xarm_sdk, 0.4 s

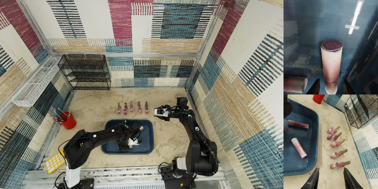R 325 -220 206, 45 78 -43, 84 -20 51, 43. L 189 25 32, 1 15 -99, -100 -2 -1, 40. Camera -116 -48 911, 65 -10 -75, -14 -99 2
right.set_servo_cartesian([324.9, -220.3, 205.7, 130.2, -48.1, 118.1])
right.set_gripper_position(390)
left.set_servo_cartesian([188.8, 24.8, 31.6, -179.4, 8.7, -88.5])
left.set_gripper_position(359)

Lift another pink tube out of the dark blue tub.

right.set_servo_cartesian([325.2, -220.6, 205.6, 130.1, -48.0, 118.0])
right.set_gripper_position(395)
left.set_servo_cartesian([188.6, 25.2, 17.6, -180.7, 9.6, -88.3])
left.set_gripper_position(349)
